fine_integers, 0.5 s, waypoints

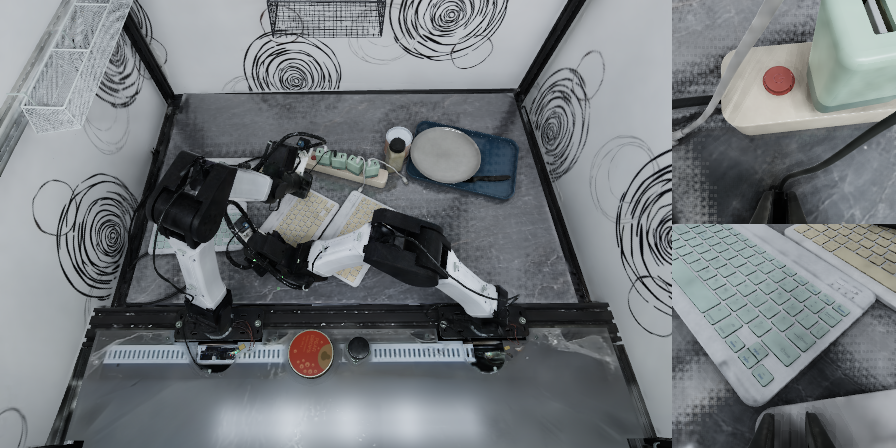R 199 248 19, 53 63 -57, 76 -65 -1, 21. L 403 124 14, 58 -28 -76, -43 -90 0, 8. Camera -168 28 854, 45 0 -89, -1 -100 -1
19919,24761,1931,-22523,-10405,-11705,2133,40344,12437,1442,27393,-6249,10093,819

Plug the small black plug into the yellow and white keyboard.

20103,22760,-269,-22954,-10695,-11451,2224,38152,13455,-358,27774,-6746,8822,0
